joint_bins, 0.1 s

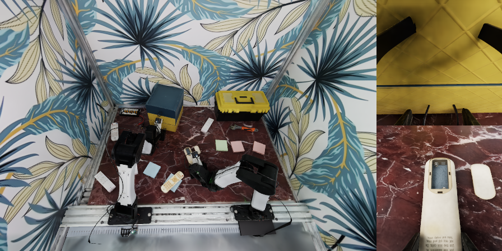R joints 61 106 35 26 34 27, 262 -15 15, 75 25 -61, 33 -95 2, 43. L joints -11 124 53 47 4 3, 509 191 29, 87 -25 -43, -28 -96 -1, 52. Camera -113 76 901, 60 -6 -80, -3 -100 5

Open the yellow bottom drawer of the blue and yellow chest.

128 128 128 128 128 128 0 128 128 128 128 128 128 142
